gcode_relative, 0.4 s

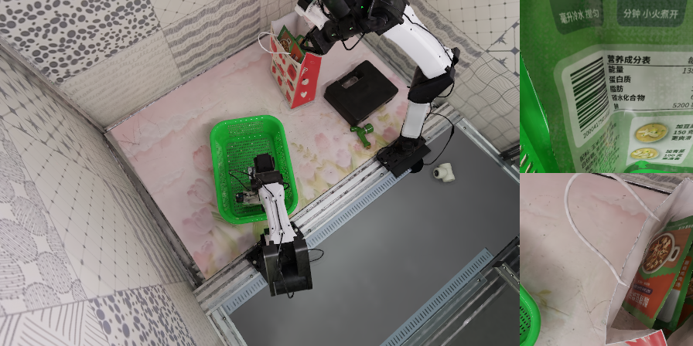R 398 -90 358, 60 22 -77, 31 -95 -3, 29. L 127 218 50, -7 -13 -99, 84 -55 1, 43. Camera -15 389 1033, 24 -19 -95, -59 -81 1

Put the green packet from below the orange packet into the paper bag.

T1 G91 G1 X0.0 Y0.0 Z0.0 A0.0 B0.0 C0.0 S29.7
T2 G91 G1 X-6.1 Y4.2 Z2.5 A-0.1 B0.1 C0.0 S0.0
